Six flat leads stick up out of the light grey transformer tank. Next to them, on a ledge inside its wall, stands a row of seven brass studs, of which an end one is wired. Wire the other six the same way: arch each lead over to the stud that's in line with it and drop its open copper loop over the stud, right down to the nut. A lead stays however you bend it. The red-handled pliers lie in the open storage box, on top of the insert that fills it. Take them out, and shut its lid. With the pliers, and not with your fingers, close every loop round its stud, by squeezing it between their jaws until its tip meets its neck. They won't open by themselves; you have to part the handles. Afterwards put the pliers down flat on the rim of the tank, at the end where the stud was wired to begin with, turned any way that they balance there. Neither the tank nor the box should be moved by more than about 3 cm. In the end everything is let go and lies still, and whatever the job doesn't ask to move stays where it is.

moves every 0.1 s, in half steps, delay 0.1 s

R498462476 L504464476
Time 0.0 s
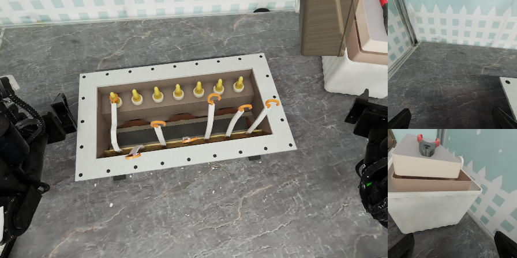C564 R606610321550516585586476454094 L422614322476532592597500525093

R496422451 L506428454
R480416446498488502500 L515412437502510500500
R464450455488474503500 L524428434498518500500
R448518472468460503500 L536486433486532501500
R435540485464450503500 L545520438476544504500
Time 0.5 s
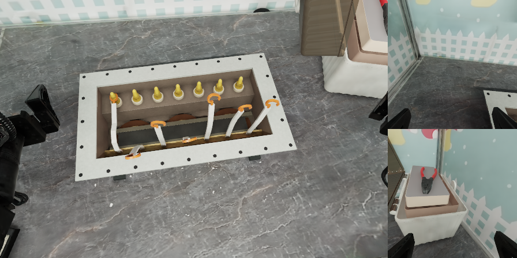C564 R602591312543509590590481460094 L424594313482524595598498519093

R425532488467444505500 L549526438478550504500
R421512487475442506500 L553516438482554504500
R417500489481440506500 L561508437486558505500
R415496487483440507500 L566508435486560505500
R413494485485440507500 L568506435488562503500
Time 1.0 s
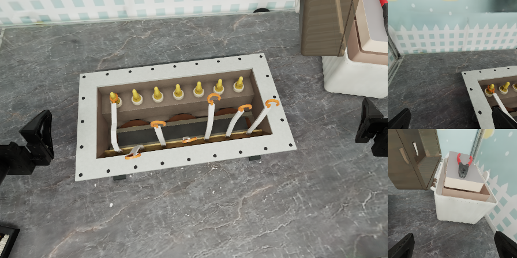C564 R589594309511523597598481494094 L431593301508530595600500492093

R411490483485440509500 L570500436488562501500
R411486481487438509500 L570488436492562501500
R411480481489438509500 L572476434496562502500
R411478479491438509500 L570468432500562502500
R412478477491438509500 L568470429500564500500
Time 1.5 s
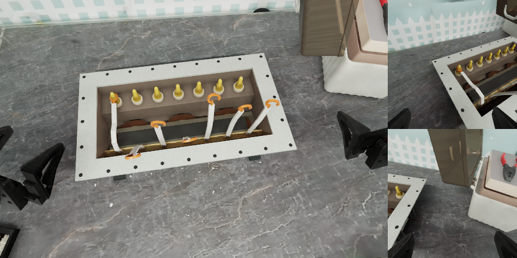C564 R575594306476532592595487529094 L440593290537535586592500460093

R414478477491438509500 L553476448500548500500
R414478475491440509500 L539484465500534500500
R437480481495456508500 L528492478500520498500
R442478479498458506500 L517490487502512500500
R444478479498460506500 L511486493504508500500
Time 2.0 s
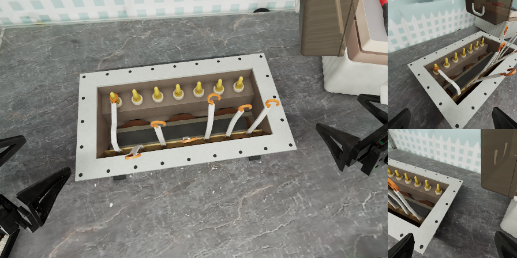C564 R563594303449536578583495556094 L446591284552536578584499445093

R443474481498460506500 L508484495504508500500
R457476486500470504500 L506484497506506501500
R463478487502474504500 L504486498
R467478487502476504500 L500494500
R467478487502476504500
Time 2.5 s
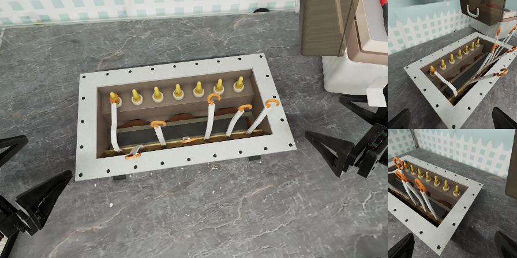C564 R556593301436537567572498569094 L447590283555535576581500442093

R469476489502476504500
R469476489502478504500
R471478490502478504500
R471478490502480504500
R479480490502484504500
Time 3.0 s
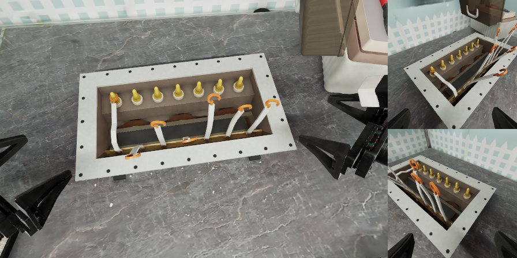C564 R552592300429537560565501576094 L447589283554535576581500442093

R485478493504488504500
R488480495504492502500
R490480497504494502500
R492480497504494502500
R492482497504494502500
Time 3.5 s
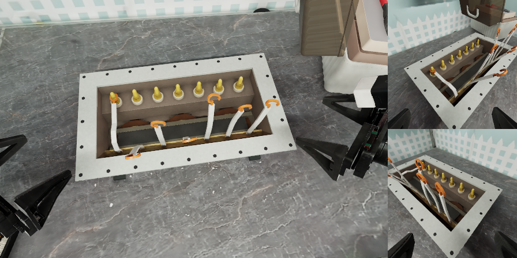C564 R551592300427537558563502578094 L447589283554535576581501442093

R492484497502494502500
R494492498
R496496498
hold
hold
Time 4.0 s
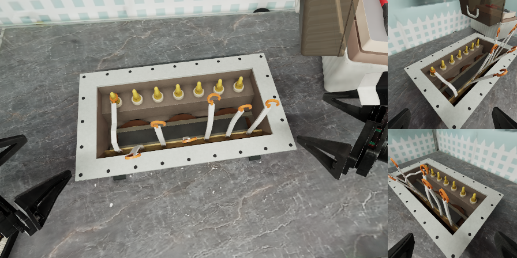C564 R550590299425535556561501580094 L447589283554535576581501442093

hold
hold
hold
L520514496504486500482
L541526489508474503482
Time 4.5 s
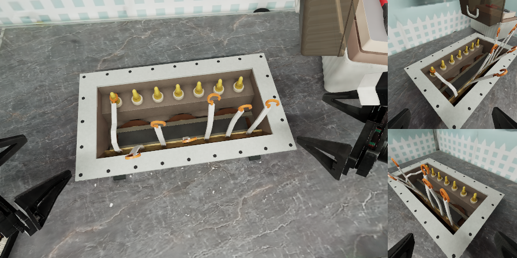C564 R550590299425536556560502580094 L447589284553535577582501443085

L558544483510462503472
L541552491506446499481
L517560509502430496471
L500560520504416498481
L501552530512412499479
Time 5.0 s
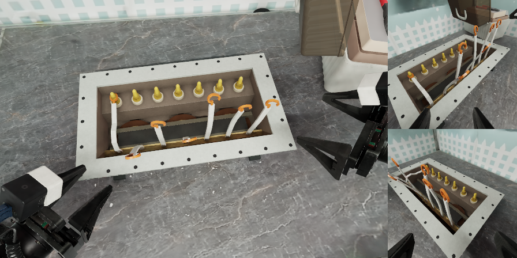C564 R550590299425536556560502580094 L467596276549530582584507447039

L507544533516414499488
L497528532518424498493
L485502535523434490500
L475476540526444480500
L491474531522460480500
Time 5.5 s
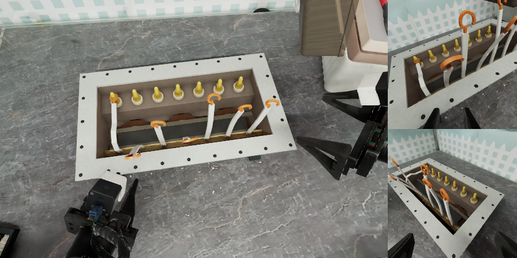C564 R550590299425536556560502580094 L473605281518529594596516477028

L502486522515472485500
L507488515513480487500
L507484513513484487500
L507486511511486489500
L507492509507486493500
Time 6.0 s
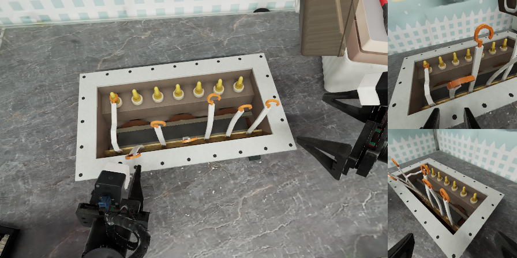C564 R550590299425536556560502580094 L475606284509524597598514488028

L507496507506486495500
L504500504504488496500
L496502500504492498500
L492500497502494498500
L492502497502494500500
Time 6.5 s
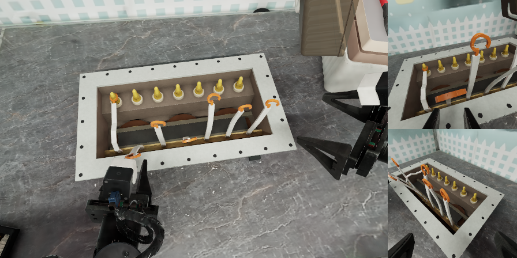C564 R550590299425536556560502580094 L477605286506521597599512491028

L492504497502494502500
L492504497502494502500
L492506497
L494506498
L496506498
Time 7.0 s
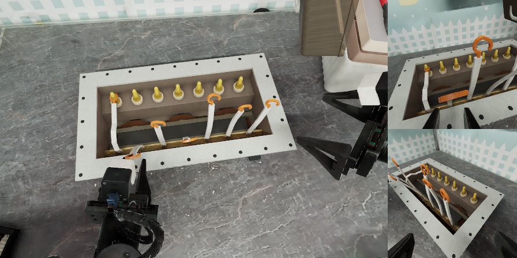C564 R550590299425536556560502580094 L476604286504520598599512494028

L496506498
L498506498
L498506498
L498506498
L498506498
L498506498
L498506500
L498504500
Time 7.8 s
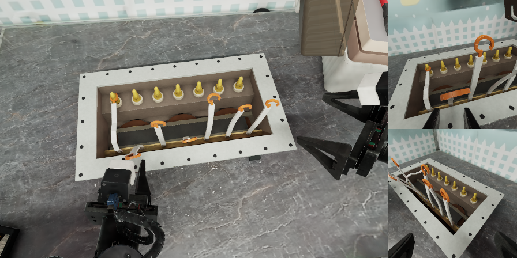C564 R550590299425536556560502580094 L476605285503520598599512494028

hold
hold
hold
L501502514502500500500
L502502528506500502500
L505502541510500503500
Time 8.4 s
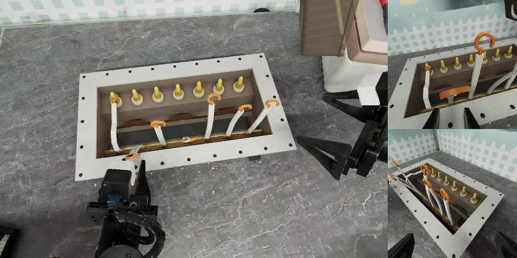C564 R550590299425536556560502580094 L476606287502520598599513495028

L508496545514502503500
L511484533512504497492
L512478519510506495492
L511474509509506493495
L510482505506506497500
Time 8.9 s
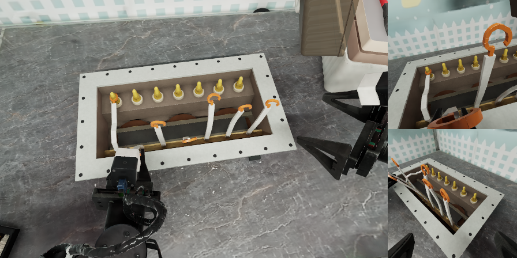C564 R550590299425536556560502580094 L476607292501516599599515496020

L506488504
L504492504
L502496504502502500480
L502498502500500500480
L502500500500500500491
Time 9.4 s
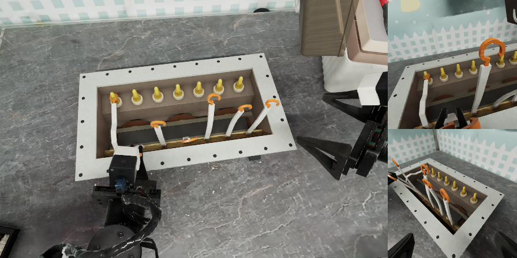C564 R550590299425536556560502580094 L477606292503515599599514495010

L502500500500500500491
L502500500500500500491
L501494508488500497491
L503488514475500492491
L498490520462500493491
L500494520455500490491
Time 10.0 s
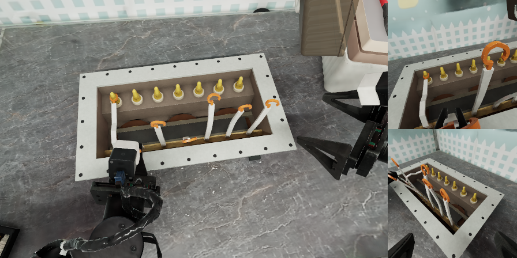C564 R550590299425536556561502580094 L476605294503523597599514493010

L498498518453500490491
L499502516451500492491
L497508510449502492491
L498510506447502491491
L496516502447502491491
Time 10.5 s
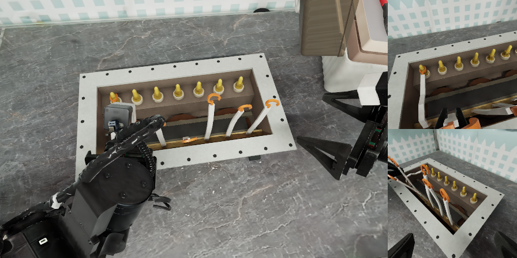C564 R550590299425536556561502580094 L475604300504549587599507491010

L496520500444502493491
L494526498442500495491
L493530493442500497491
L495530486452502498491
L496530476466502499491
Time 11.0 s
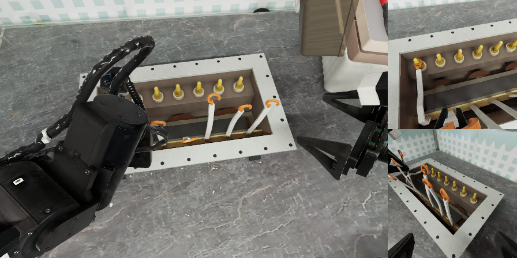C564 R550590299425536556561502580094 L475604305506571570600500491010

L497528470476502500491
L498516478486500501491
L499506484490500499491
L499506484490500499491
L499506484490500499491
L499506484490500499491
L499506484490500499491
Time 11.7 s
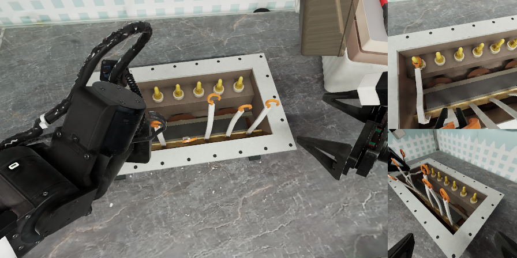C564 R550590299425536556561502580094 L475604304507572569600499491010

L499506486492500499491
L499506488492500499491
L499506490
L499506492
L499506494
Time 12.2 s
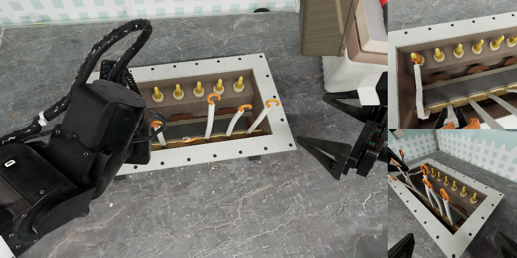C564 R550590299425536556561502580094 L475604303507575566600498491010

L498506496
L498506498
L498506498
L498506498
L498506498
L498506498
L498506498
L498506498
L498506498
L498506498
L498506498
L498504498
L498504500
L498504500500500502514
L500504498500500502513
L500504500500500502510
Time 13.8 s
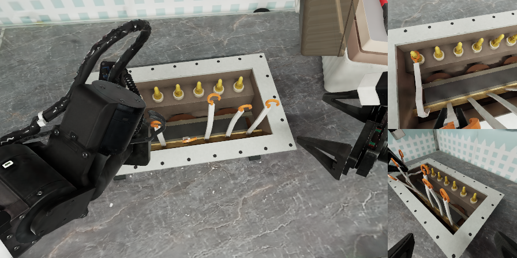C564 R550590299425536556561502580094 L474607301507577563599499490021

L503484514508498499500
L506472523512498495500
L508470521512498495500
L508470521529498494500
L508470521543498494500
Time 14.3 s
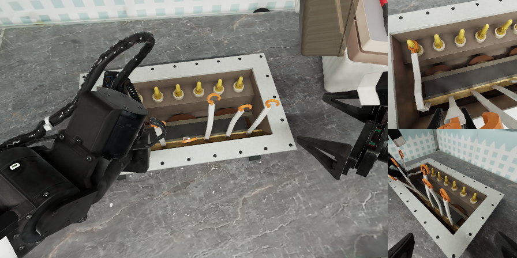C564 R550590299425536556561502580094 L474608301507577563600499490021

L503476516555496493500
L499476514559496493500
L498466520565496491500
L500456526569496492500
L502452526571496490500
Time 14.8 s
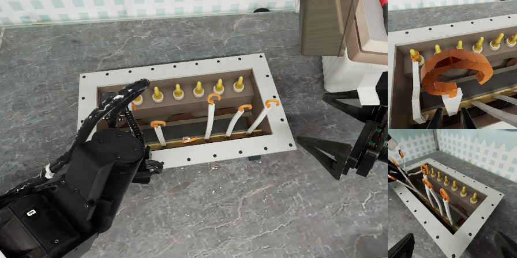C564 R550590299425536556561502580094 L474611301509556582599500489021

L504446524571496488500
L504446522571496488500
L502446518571496488500
L501444514555496489500
L501436510541496487500
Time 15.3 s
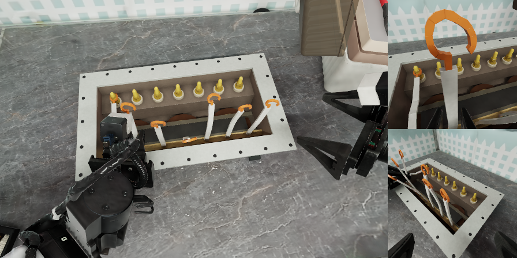C564 R550590299425536556561502580094 L474612303509527596599504489021

L501432508531496487500
L500454504519498492500
L498476500510498497500
L496488500506500499500
L498492498
